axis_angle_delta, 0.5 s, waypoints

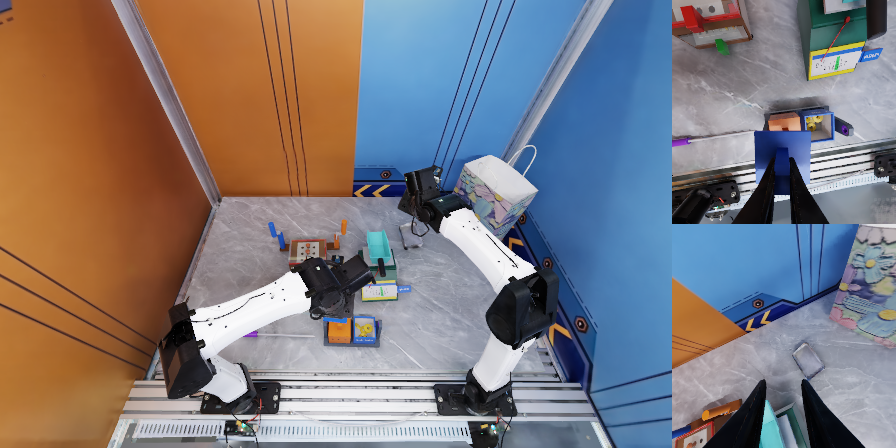R 483 -180 262, 76 -12 -64, -34 -91 -23, 36. L 182 59 179, 25 -9 -96, -14 -99 6, 12. Camera -124 54 879, 64 1 -76, 1 -100 0

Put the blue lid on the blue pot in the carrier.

right position: 0.0 0.0 0.0; gripper: 3.6
left position: -1.4 -6.6 -4.6; rotation: 0.36 -0.53 0.77 8.5; gripper: 0.0
